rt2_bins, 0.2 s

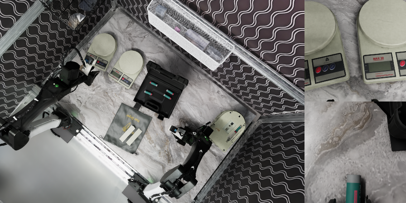R 367 -228 18, -12 66 -75, 98 18 0, 26. L 336 321 152, 70 1 -71, 1 -100 0, 35. Camera 309 -103 1096, 10 8 -99, 64 -77 0

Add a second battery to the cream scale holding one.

0 128 128 128 128 127 128 200 128 128 128 128 128 128 159
